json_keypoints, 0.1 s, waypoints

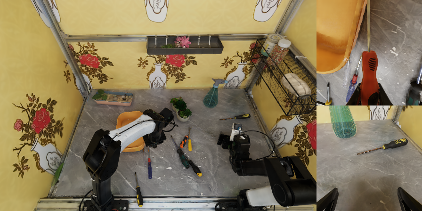R 339 -322 63, 88 -17 -43, -19 -98 1, 92. L 278 92 89, 9 8 -99, 39 -92 -4, 24. Camera -124 54 882, 64 1 -77, 0 -100 -2
{"right": {"points": [232.7, -301.7, 114.7, 349.3, -267.3, 62.2, 328.5, -377.1, 63.2]}, "left": {"points": [267.4, 83.0, 208.3, 286.8, 71.9, 88.3, 269.5, 112.7, 89.9]}}

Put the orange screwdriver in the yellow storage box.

{"right": {"points": [232.7, -301.7, 114.7, 349.3, -267.3, 62.2, 328.6, -377.1, 63.3]}, "left": {"points": [289.3, 146.4, 229.7, 304.8, 141.3, 110.4, 299.7, 160.6, 110.5]}}
